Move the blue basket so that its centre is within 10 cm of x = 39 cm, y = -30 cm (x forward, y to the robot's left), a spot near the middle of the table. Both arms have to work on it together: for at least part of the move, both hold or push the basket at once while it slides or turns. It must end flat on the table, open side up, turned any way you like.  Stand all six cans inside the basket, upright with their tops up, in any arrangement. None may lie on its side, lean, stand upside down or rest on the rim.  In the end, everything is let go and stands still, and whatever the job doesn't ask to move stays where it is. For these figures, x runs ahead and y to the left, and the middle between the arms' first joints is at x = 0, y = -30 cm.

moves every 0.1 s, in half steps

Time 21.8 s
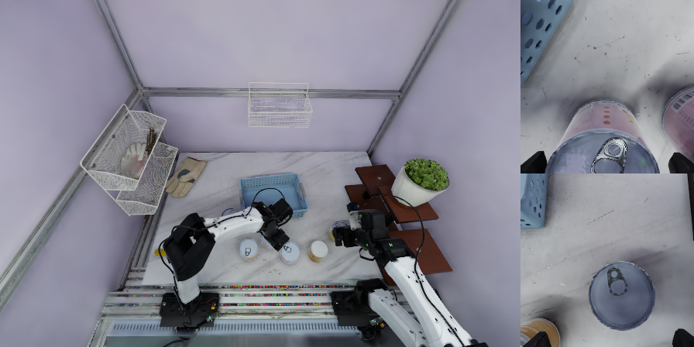C551 R585694340492581558599499514086 L516709339516597517568501427088

L489514498497498503473
L493508498499498503473
L497504499498500501485
L497504499498500501488
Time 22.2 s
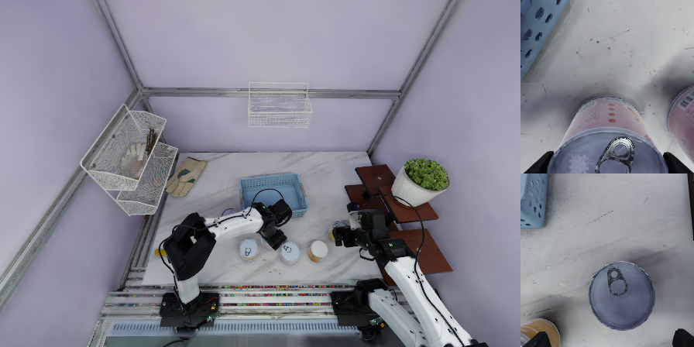C551 R585694340492581558599499514086 L515710339515598516569502427075

L497502499498500501488
L497502499498500501488
hold
L497502499
L497488499
L497472499
L496436501498490501490
L498400507500480500490
L503376514503466497490
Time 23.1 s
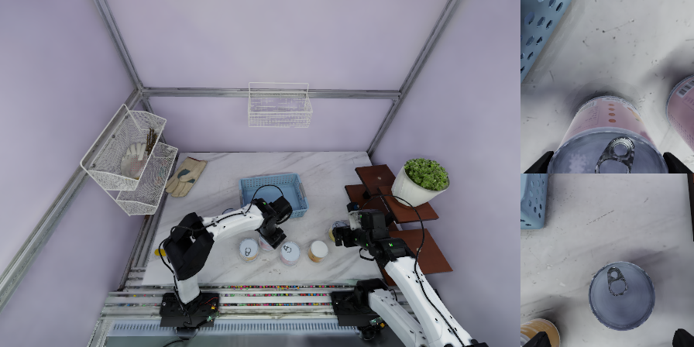C551 R585694340492581558599499514086 L514704339511598514572501430075

L505368520506456494490
L492380520505450496490
L481390519504446501490
L474408530504444501490
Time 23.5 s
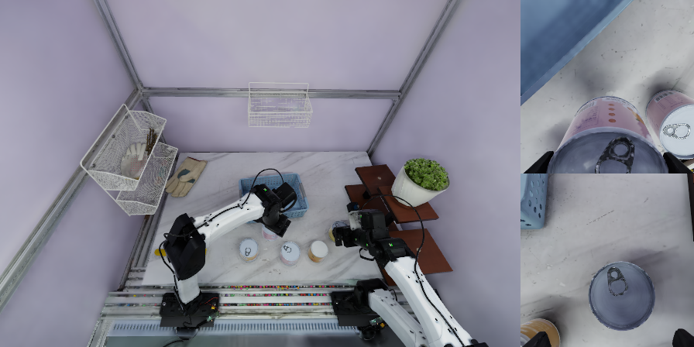C551 R585694340492581558599499514086 L515688343511598517585500447075

L470424542505442502490
L464444555503442503490
L461454564505442502490
L458464574507444502490
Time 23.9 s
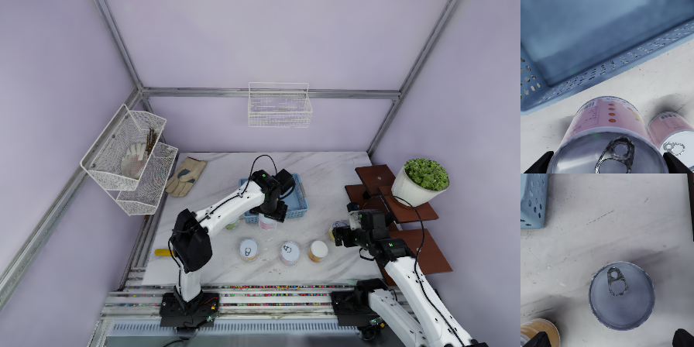C551 R585694340492581558599499514086 L511683352504598517596501472075

L457470578507444502490
L459476582509446501490
L463480576509450501490
L471480557511462501490
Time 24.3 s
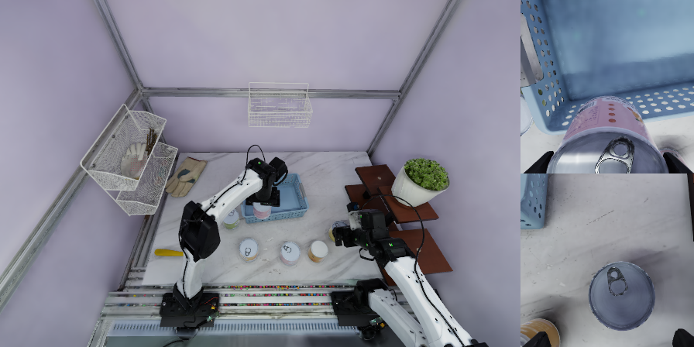C551 R585694340492581558599499514086 L505685364498598517600502498075

L478480546511468501490
L481478538511472501490
L487476541511474501490
L486478539511476501490
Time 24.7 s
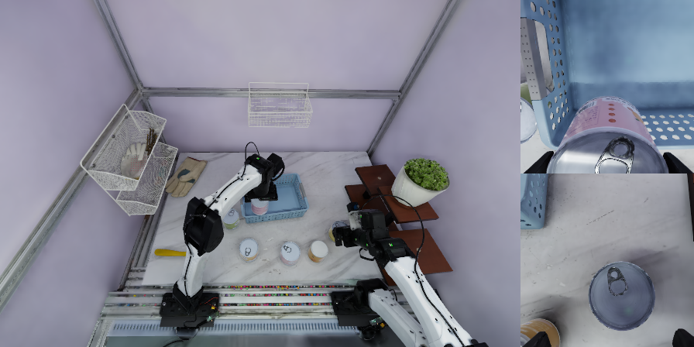C551 R585694340492581558599499514086 L503686369496598517600503509075

L487476530511482501490
L486476522511484501490
L490474520511486501490
L491474522511486501490
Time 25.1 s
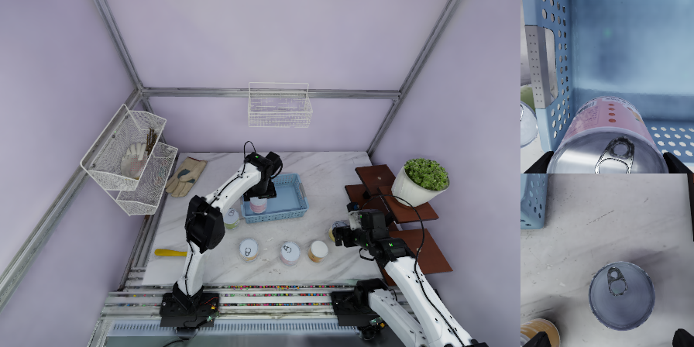C551 R585694340492581558599499514086 L502688373494599516599503517075

L491476524511486501490
L490478525511486502490
L490474520511490502490
L493470515511492502490
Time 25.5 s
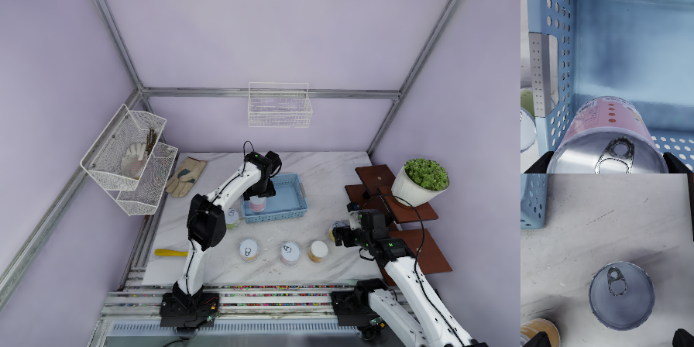C551 R585694340492581558599499514086 L501689375493599516598503521075

L496468512513494500490
L497466510513496500490
L497466510511496501490
L497466510511496501490
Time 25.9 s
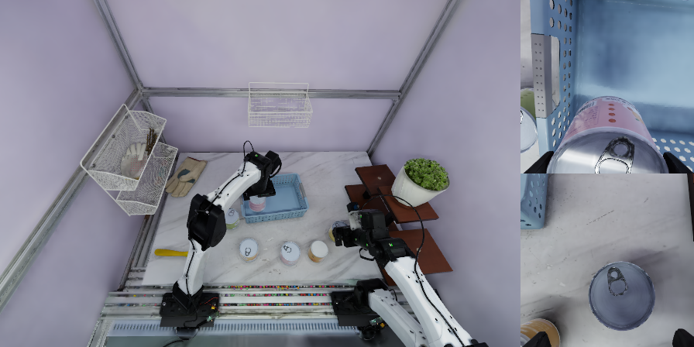C551 R585694340492581558599499514086 L501689375493598516597504522075

L497468510511496501490
L498476505509498501490
L497486499
L499486498
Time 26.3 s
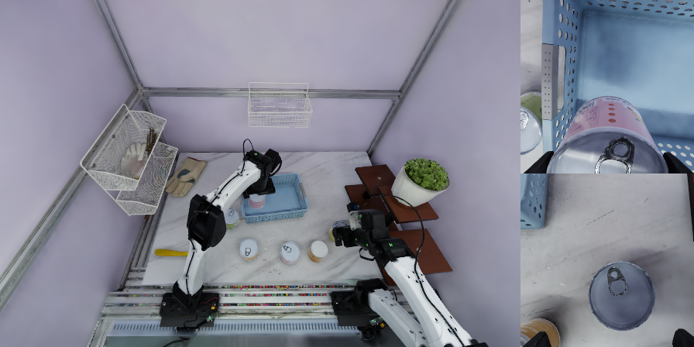C551 R585694340492581558599499514086 L500687377491598520597504524075

L499488498
L501488497
L501488497
L501488497
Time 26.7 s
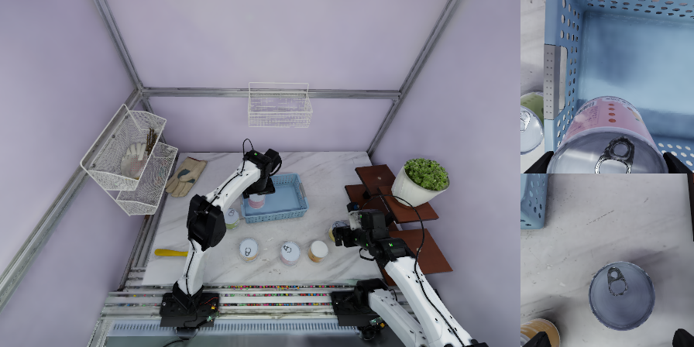C551 R585694340492581558599499514086 L500686377491598520597504524075

L499492498
L502496499
hold
L502506499
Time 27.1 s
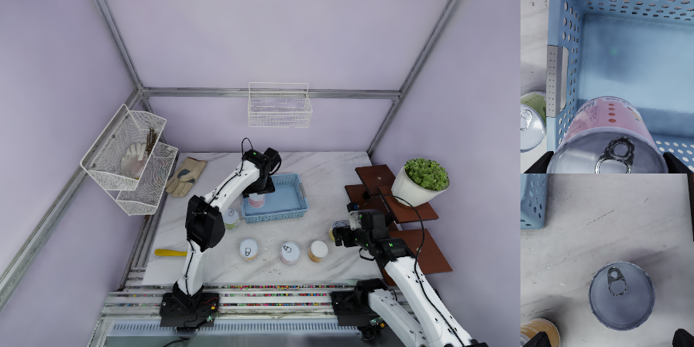C551 R585694340492581558599499514086 L500685376492597521597503524075

L500506500
L500506500
L502506499
L502506499
L502504499
L500506500
L500504500
R510506509 L501518502
R519512519 L499532503
R517512518 L498560501
R506510511 L501576504
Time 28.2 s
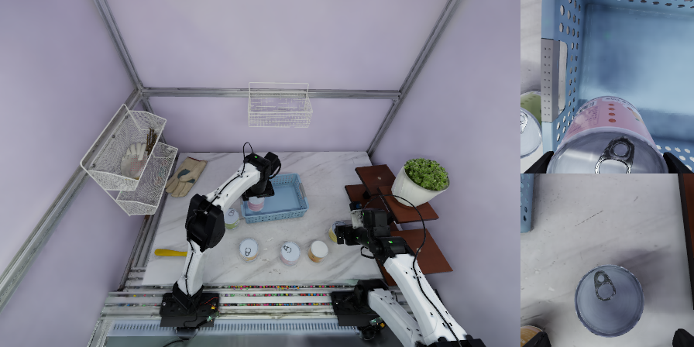C551 R588696341494581558599499511086 L499692375490598518597506524075

R496502506502492499500 L503552508
R494500502500492500500 L506546506508500493490
R496500501500494500500 L508546504510498492490
L506548498508500493490
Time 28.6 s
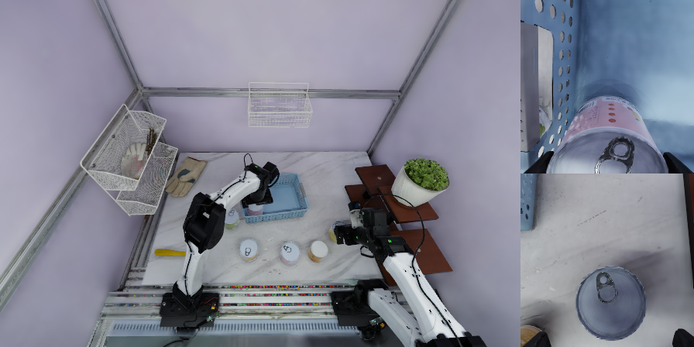C551 R588696342493581558599499513086 L498702374490598518597506524075

L506542500507500495490
R498510507 L511522507508500493490
R496522514 L512508511510500492490
R496546525 L510504511508498493490
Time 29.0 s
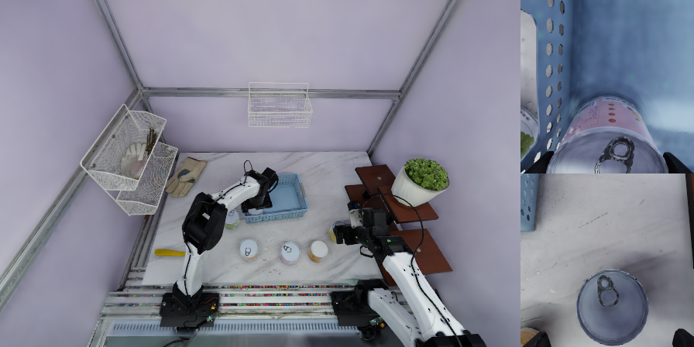C551 R587698343492581558599499514086 L498708373490598519597505524075

R495566534 L506506506505498496490
R495566534 L505506502
R497552535507502502500 L503508501
R496528531511502501500 L502508499500500500514
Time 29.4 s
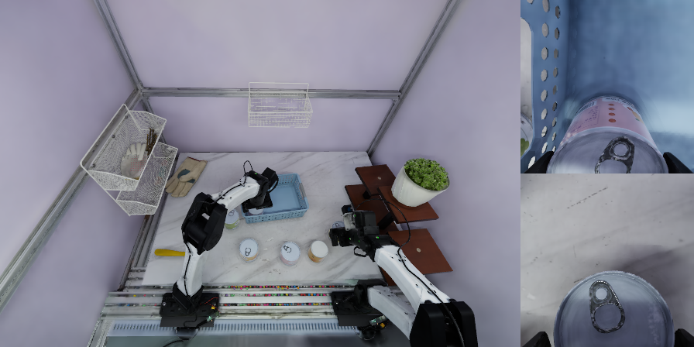C551 R587711345492584553599500514086 L498709374492598520597503524075

R497510528513502502500 L502506499500500500508
R496500520511502501500 L499506498500500500505
R498498513506502500500 L499508496
R498498507 L498490494
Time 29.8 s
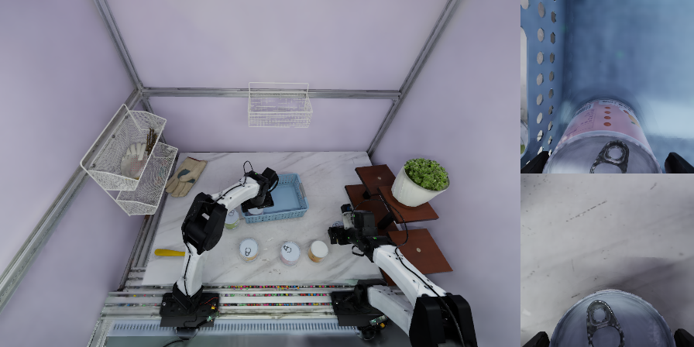C551 R587711348492582557599499514086 L499709374492597521597502524082

L498472494
L494440494503510501500
L492414496507520502500
L490416497509522501500
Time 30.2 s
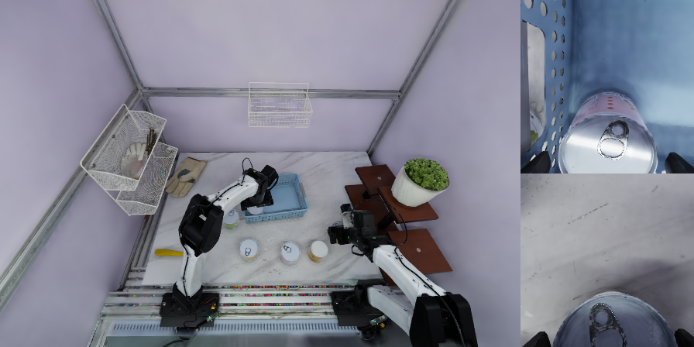C551 R587711348492581558599500515086 L498702374493597524598502521082

R500502500500502500473 L483426493511532502507
R502502499500500500473 L475442488510540505507
R502502499500500500485 L459460480513548506505
R502502499500500500487 L452474478515552506500
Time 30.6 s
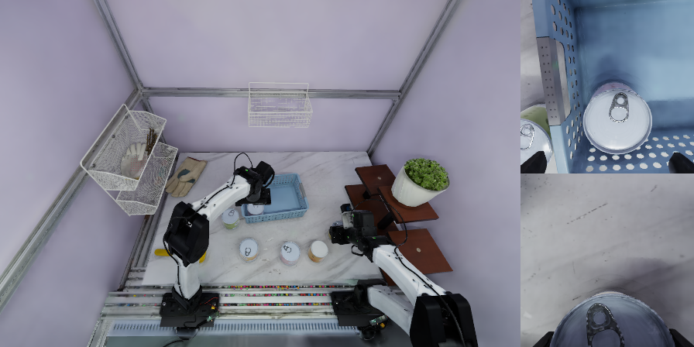C551 R587711348492581558599499514074 L495691370498595531600501502088

R502488499500500500487 L442488480516554503500
R502472499500500500487 L445492487518556498500
R494444506500502500490 L454498490517554494500
R488416515500506500490 L465500491516554492500
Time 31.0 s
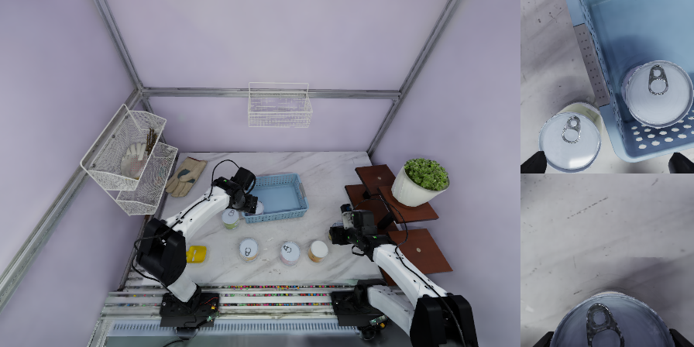C551 R586710347492583555599500514074 L482690364504593537598503481088

R483402525504506501490 L478502497516548492500
R478392539509510501490 L482504496514546491500
R476400540506514500490 L481506494514546491500
R473406539504518501490 L478506493513544489500
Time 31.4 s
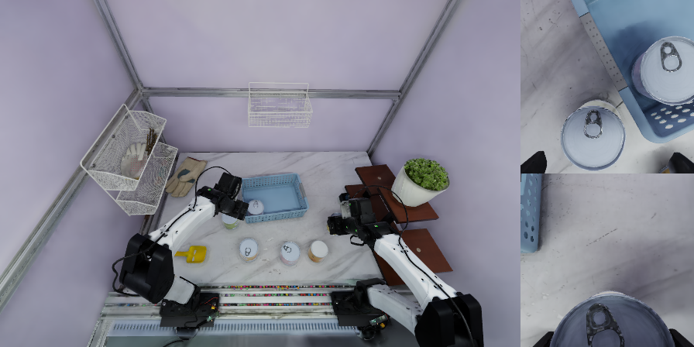C551 R581697352493583556599500512074 L475692361513590541593503464088

R470412547504520501490 L478506491513544489500
R468416553506524500490 L480506492514544487500
R465422559506524500490 L485508493514544487500
R461432564508524499490 L492508494513542487500
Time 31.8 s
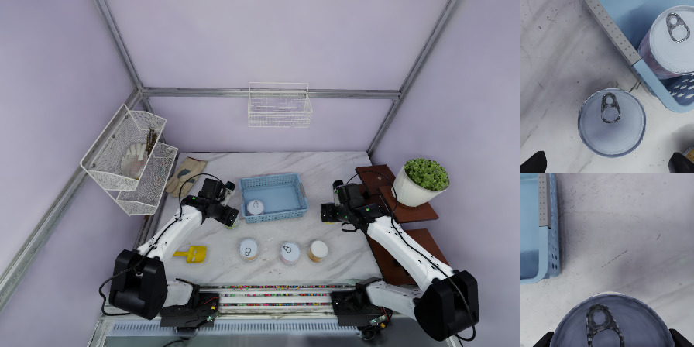C551 R574688359497584554600500505074 L468694358522588542587503450088

R458440569510526499490 L499506496511538488500
R457448570510526499490 L504504499511534488500
R453456573511524501490 L508502499509526489500
R454460575511524501490 L514498504507520489500
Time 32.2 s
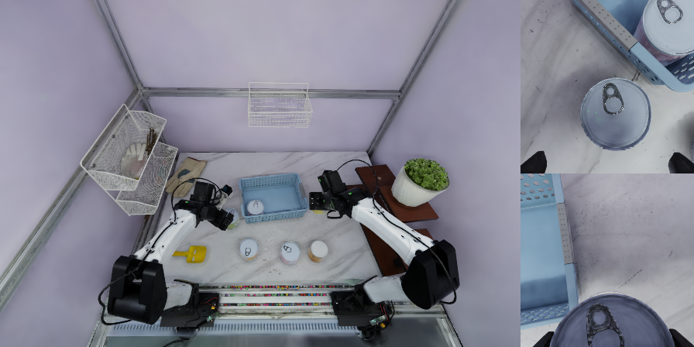C551 R565686369503584553600498497074 L466695357528586542580502441088

R454464575513524500490 L517494507505514490500
R451466578513524500490 L515496507503510490500
R450468576513524500490 L513496506501508491500
R452468576513522500490 L511496507501508491500
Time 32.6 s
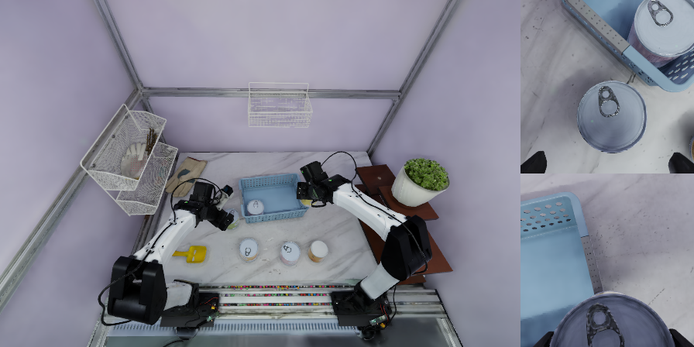C551 R555686380507584553599498489074 L467695357531585542578502438088

R452470576512522498490 L510498505502506493500
R453470573510522499490 L508500506501504496500
R453472573509522497490 L506502504
R459476565509520497490 L503504501
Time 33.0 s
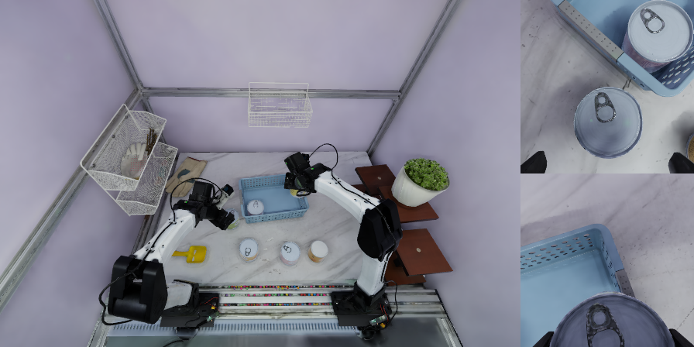C551 R545687391511584554598499482074 L468694357535584542577500436088

R466480556509518495490
R477480544509518495490
R483478538509516495490
R493474530507514495490
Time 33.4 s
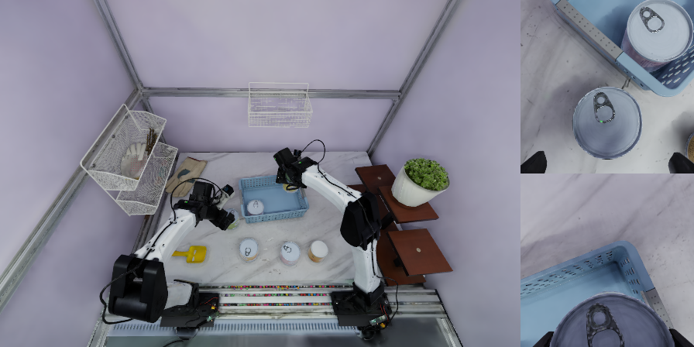C551 R538689398514584553597499476074 L468695357535584541577500436088

R496474525507512495490
R499474522509510495490
R498476520508508493490
R498476520508508493490
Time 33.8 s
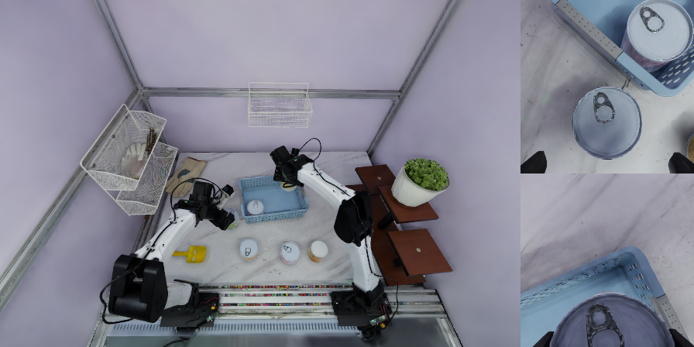C551 R536689401515584552596499473074 L468695357535584541577500436088

R497476522509508495490
R499474522509508495490
R500474519509506495490
R503474514508506493490
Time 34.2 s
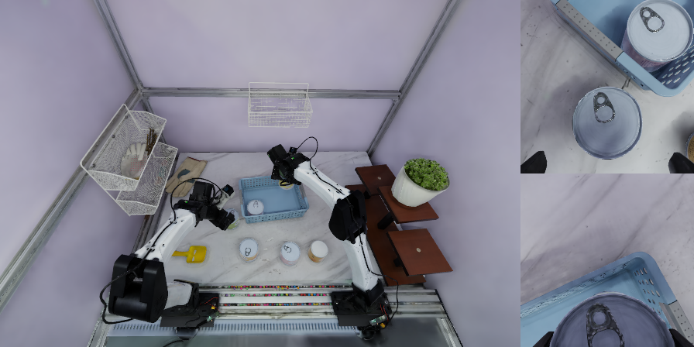C551 R534690403516584552596499471074 L468695357535584541577500436088

R507472508508504493490
R509472507508504493490
R511472507509504495490
R510470509509504495490
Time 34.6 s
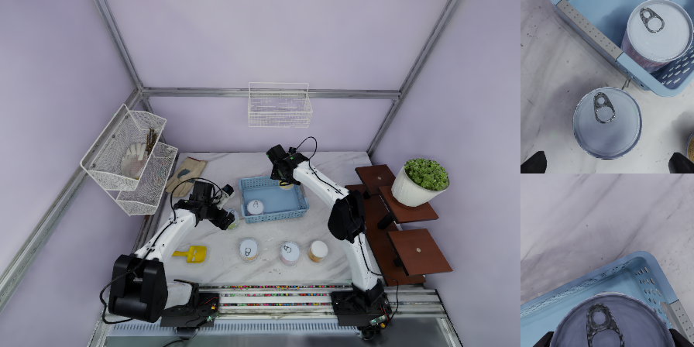C551 R534690403517584552596499471074 L468694358535584541577500436088

R510470509509504495490
R509472507507504495490
R506482506506504498490
R504494501
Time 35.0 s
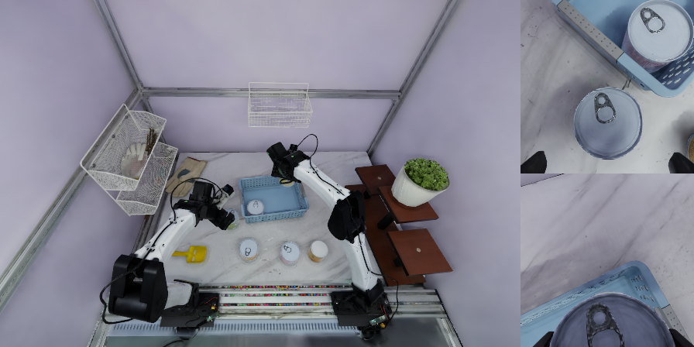C551 R535686404519582555595498470074 L468694358535584541577500436088

hold
hold
hold
hold
R498514501 L499498503500506500500
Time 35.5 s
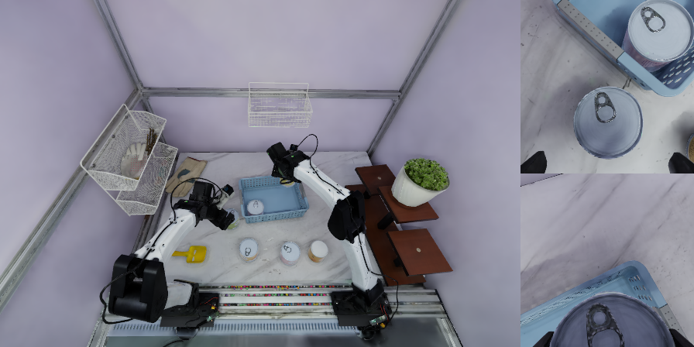C551 R536686404520581555595498469074 L468694358534584541577500436088

R498528501 L498496505500510500500
R498558501 L498496507500514500500
R498580501 L499496504501516497500
R497556503 L504498499501514496500
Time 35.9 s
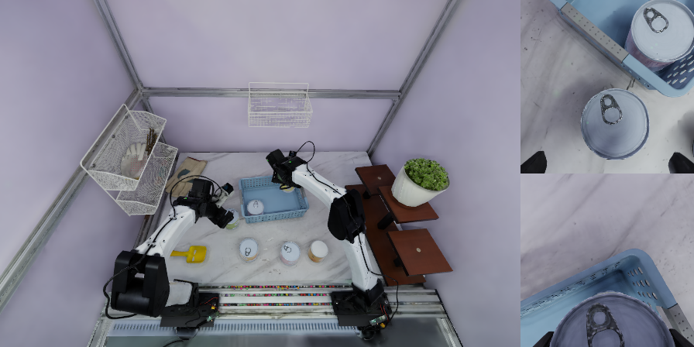C551 R536695403522583552595494469074 L467694359534585540575501434088

R494546508508500506490 L505498496499512496500
R494544513511500509490 L507498495499508496500
R496548508511500507490 L506498498501506496500
R499538504508500506490 L505500496501504496500
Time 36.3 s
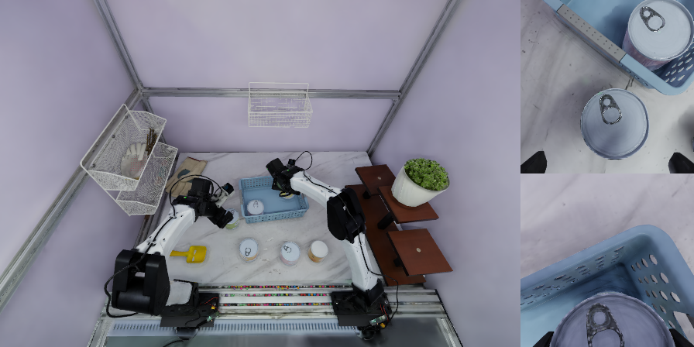C551 R537708401522583551595493469074 L467694359536585539573501431088

R495512510511500507490 L505500496501504496500
R493498515511500507490 L505500496
R495496510508500506490 L509514501
R498500505506500504490 L511528509
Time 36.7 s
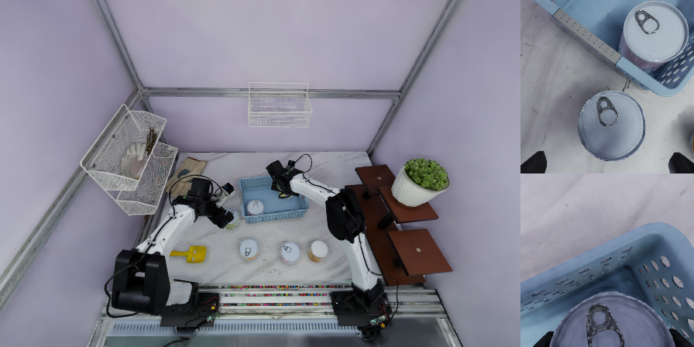C551 R536710403521582553595496469074 L467694359538584539572500430088

L518554515
R503502501 L524578519
R503500501503500501514 L524578519
R502500499501500502507 L520564521
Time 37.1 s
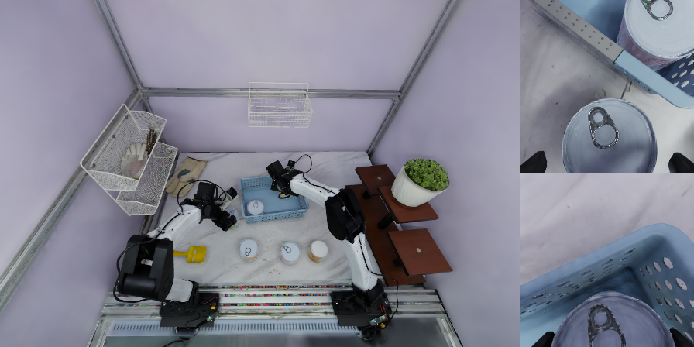C551 R536710403521581555595497469080 L470705361538585536571498429088

L512538521506496500500
R501504496 L508526518506496500500
R502488493 L504516511
R502474493 L501514504
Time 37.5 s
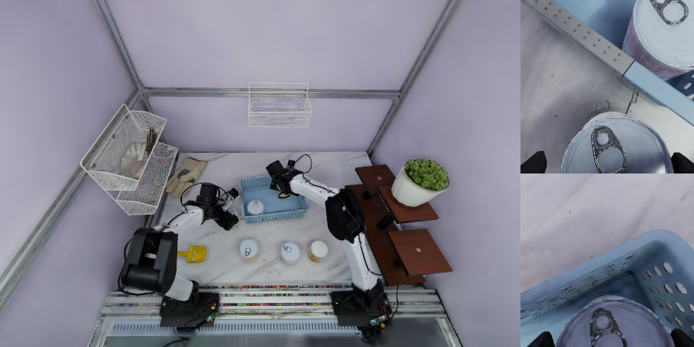C551 R536709404521581555595497468081 L471708363539584538571499429088

R502448476494490502500 L502512499
R501424461492482503500 L501512497
R498416458493480505500 L501514497
R498426439489470504507 L501514496
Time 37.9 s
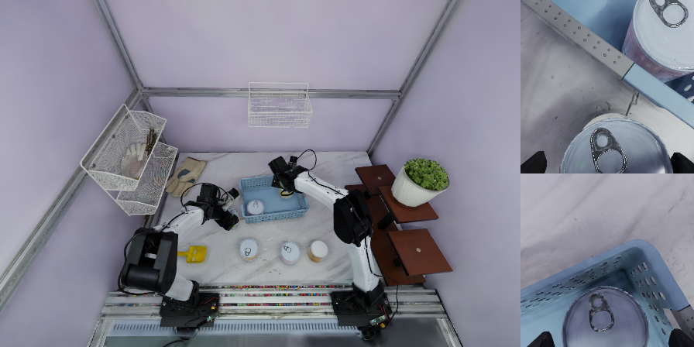C551 R537701402518580557596498471081 L471708363539583539571499429088

R496450421482462502507 L499512496
R495480419478462499500 L497508499
R490486415478458499500 L496504501499498503473
R488488409479456501500 L498502501499500503473
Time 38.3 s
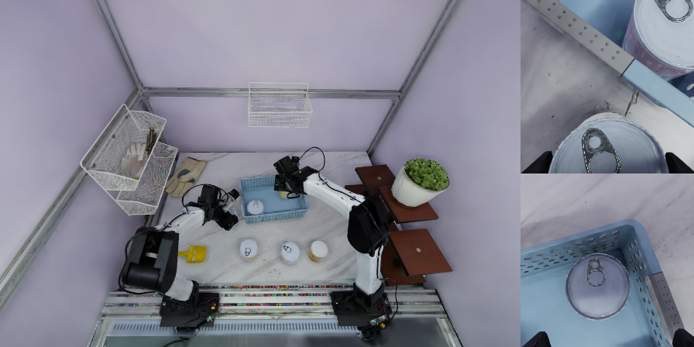C551 R538692391509583555599498487087 L472709363538584539572499430076

R490494417479460501500 L497502499501500502484
R490494415482458502500 L497502499501500502487
R488496411482456502500 L497502499501500502487
R490504415481460500500 L497502499501500502487
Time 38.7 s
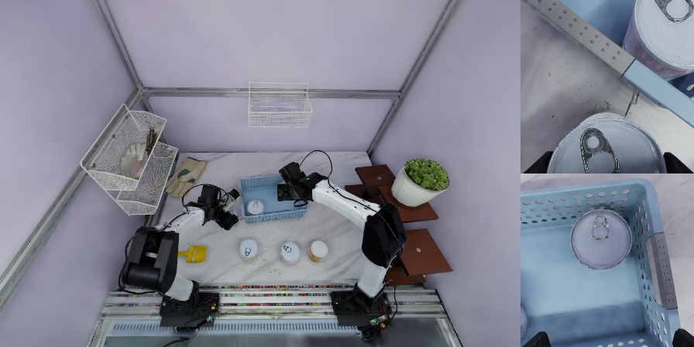C551 R538691379500587550600497504087 L472709363538584539572499430075

R484502412484458501500 L489490499
R487504407481456500500 L482478498
R491510412483460500500 L480474496
R490506410483460500500 L482444496501492502490
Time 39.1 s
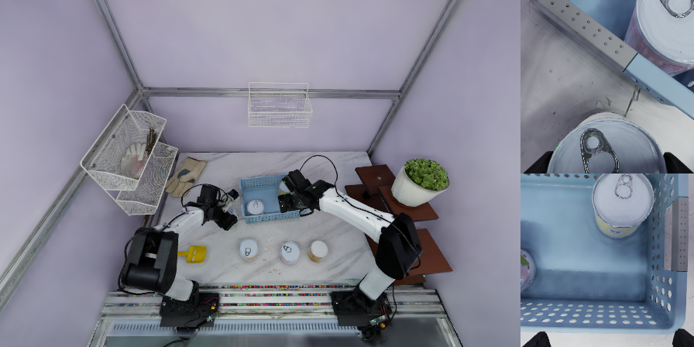C551 R537690367493589545598497521087 L470709362537585538572499431075

R491508408483458500500 L485414499500484500490
R494512409480460498500 L491400503504480499490
R494512405480458496500 L499384515509472495490
R494512398480456496500 L501382516511464494490
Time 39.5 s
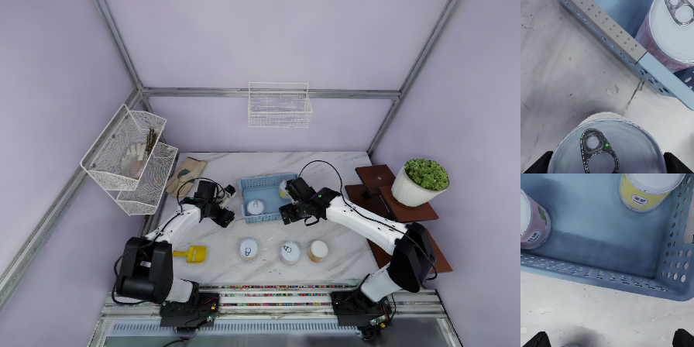C551 R537691356487591539593497538087 L468700362530587539579500439075

R497514406482460496500 L505396513509466495490
R500516401481460494500 L507402514509462495490
R500518401481458494500 L507404519511458494490
R500520407481462494500 L507410521511462494490
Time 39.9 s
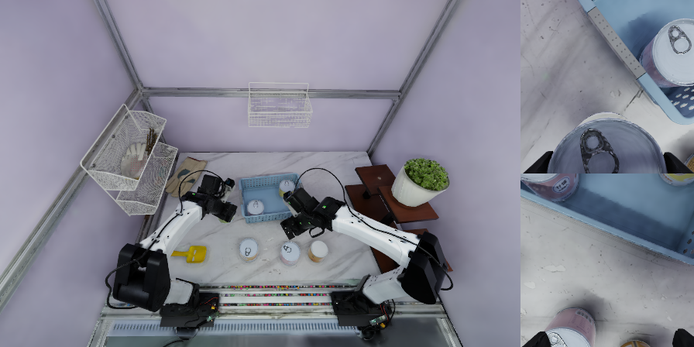C551 R536692343484593532584496554087 L469692362522588542588501452075

R503522404481460494500 L513412531513458494490
R503524399480460492500 L516414541514452493490
R504522414483466493500 L516426539514460493490
R502522421483468493500 L521442550511454494490
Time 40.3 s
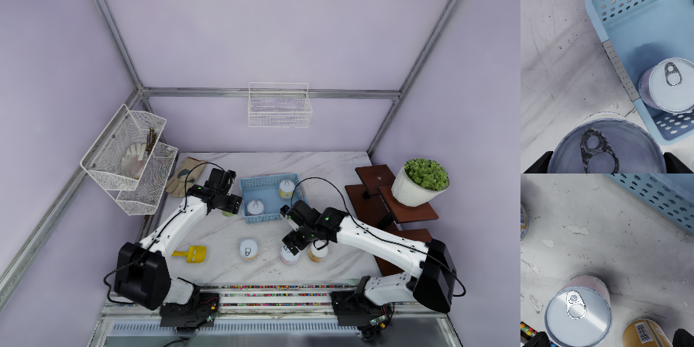C551 R536694331482595526574496567087 L473684366514587548595502468075

R506520430483472493500 L524450557509448495490
R506518443485478494500 L536454572511442496490
R505514458486484496500 L546456579513440495490
R505510473489490498500 L543460582515436495490
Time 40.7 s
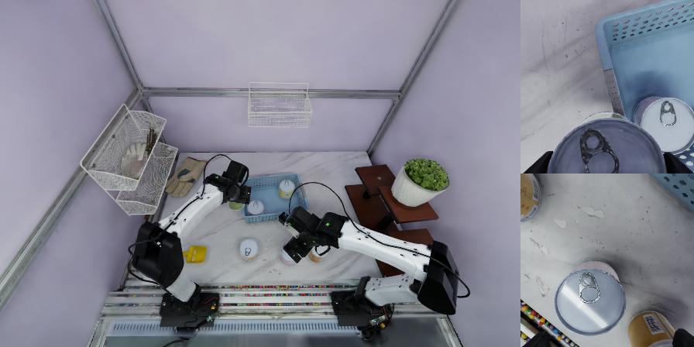C551 R536695327482596523569496572087 L480684375501588548600504491075

R505508477489492498500 L542464585513434495490
R505508477489492498500 L537470582514434497490
R505508477489494498500 L532472574514438497490
R504508480491494499500 L516472552513450500490
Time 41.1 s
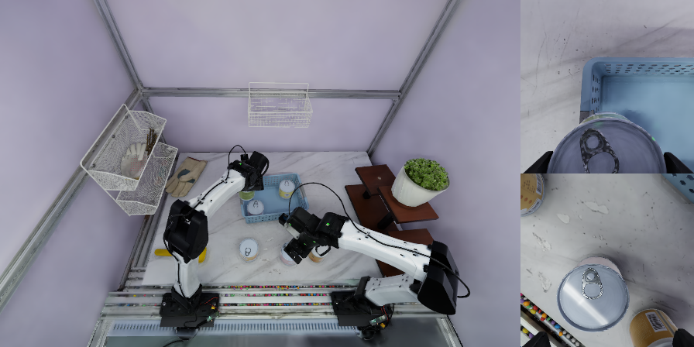C551 R537695325482596520568497574087 L490685388488587549598504518075

R504506486494496500500 L507476538511456501490
R501504491 L500476532509462501490
L503476533511466501490
L503478528509470501490
